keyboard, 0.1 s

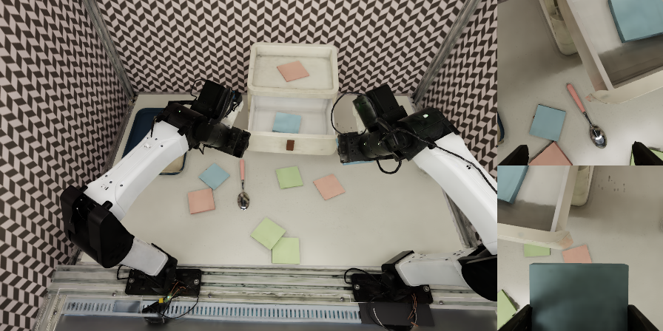R 252 601 457, -4 86 52, 100 -1 9, 75. L -62 628 515, 27 82 50, 89 -3 -45, 86. Camera 859, -2 82 57, 100 2 0

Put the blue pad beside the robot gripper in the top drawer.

R> a10 r6 w10 x41 L> a10 f12 s1 e1 x1
